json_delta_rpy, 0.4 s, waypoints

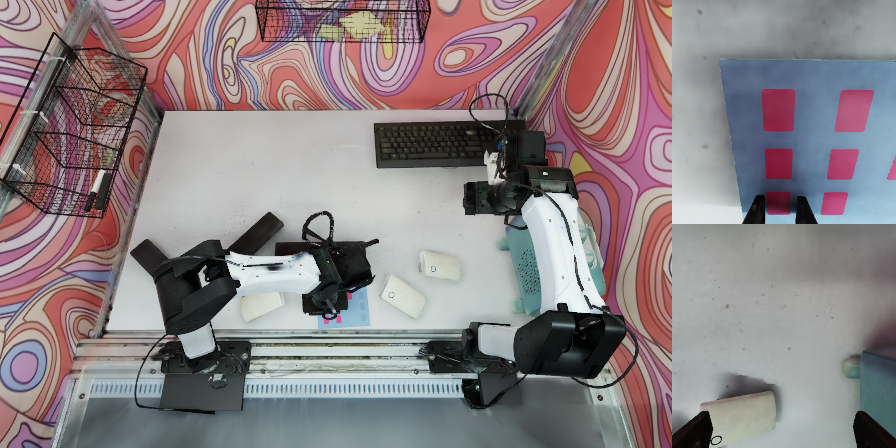R 293 -321 209, 40 0 -92, 0 -100 0, 80. L 115 31 15, 0 0 -100, 8 -100 0, 16. Camera -142 -2 945, 46 1 -89, 0 -100 -1

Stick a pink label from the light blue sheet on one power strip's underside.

{"right": {"position": {"x": -0.8, "y": 0.3, "z": 0.4}, "rotation": {"roll": 0.1, "pitch": 0.1, "yaw": -0.4}}, "left": {"position": {"x": 1.8, "y": 3.4, "z": 19.3}, "rotation": {"roll": 0.4, "pitch": 0.3, "yaw": 0.2}, "grip": 0.00}}
